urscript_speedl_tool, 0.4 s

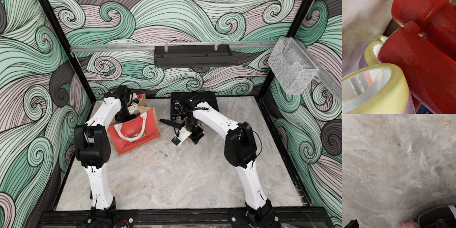R 78 778 512, 1 100 0, -66 1 75, 71. L -255 761 599, -6 98 21, 87 16 -47, 50. Camera 879, -2 75 66, 100 3 0

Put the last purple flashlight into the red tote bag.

speedl(in_tool([0.000, 0.000, 0.000, 0.00, 0.00, 0.00]), a=5) # right
rq_move(58) # right
speedl(in_tool([0.017, -0.006, -0.044, -0.02, 0.08, -0.03]), a=5) # left
rq_move(113) # left
